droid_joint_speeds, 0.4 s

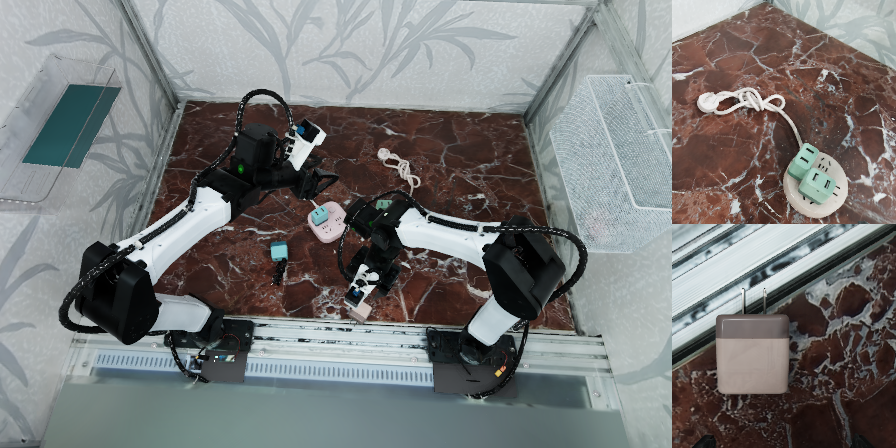R joints 52 94 59 -56 -23 -98, 115 -52 64, -32 22 -92, 51 86 3, 60. L joints -26 75 56 -9 28 3, 319 53 244, 47 -76 -45, -78 -59 18, 62. Camera -173 9 922, 47 2 -88, 5 -100 1

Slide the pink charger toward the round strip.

[0.00, 0.00, 0.00, 0.00, 0.00, 0.00, 0.36, 0.00, 0.00, 0.00, 0.00, 0.00, 0.00, 0.33]
